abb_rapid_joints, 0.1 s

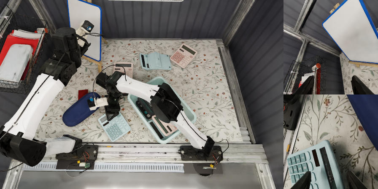R joints 58 141 123 -68 -33 -44, 180 162 49, -44 34 -83, 89 30 -35, 55. L joints -18 74 76 -21 -35 44, 403 279 365, 91 31 -28, -2 -63 -78, 58. Camera -126 -18 870, 46 1 -89, 1 -100 0
T_ROB_R: MoveAbsJ [58.0,140.8,123.3,-67.9,-32.6,-44.3], vmax, fine, tool0;
T_ROB_R: g_MoveTo 55.0;
T_ROB_L: MoveAbsJ [-17.8,73.7,76.1,-21.0,-35.1,44.0], vmax, fine, tool0;
T_ROB_L: g_MoveTo 57.9;

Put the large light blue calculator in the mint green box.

T_ROB_R: MoveAbsJ [57.7,142.4,124.1,-68.0,-31.9,-44.6], vmax, fine, tool0;
T_ROB_R: g_MoveTo 13.2;
T_ROB_L: g_MoveTo 58.2;
